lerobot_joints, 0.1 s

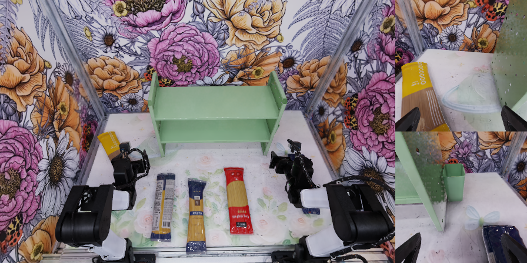R joints 0 88 20 50 5 3, 387 -320 110, 95 -8 -31, -9 -100 -1, 94. L joints 1 90 20 55 -5 -3, 394 325 122, 96 10 -25, 11 -99 2, 94. Camera -138 57 894, 64 -1 -77, -2 -100 0
{"right_j1.pos": 0.0, "right_j2.pos": 87.8, "right_j3.pos": 19.9, "right_j4.pos": 49.5, "right_j5.pos": 4.7, "right_j6.pos": 2.5, "right_grip.pos": 100, "left_j1.pos": 1.1, "left_j2.pos": 89.6, "left_j3.pos": 20.2, "left_j4.pos": 54.7, "left_j5.pos": -4.8, "left_j6.pos": -2.6, "left_grip.pos": 100}

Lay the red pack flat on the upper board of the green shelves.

{"right_j1.pos": 0.0, "right_j2.pos": 87.8, "right_j3.pos": 19.9, "right_j4.pos": 49.5, "right_j5.pos": 4.7, "right_j6.pos": 2.5, "right_grip.pos": 100, "left_j1.pos": -1.6, "left_j2.pos": 87.6, "left_j3.pos": 19.4, "left_j4.pos": 52.6, "left_j5.pos": -7.8, "left_j6.pos": -3.0, "left_grip.pos": 100}
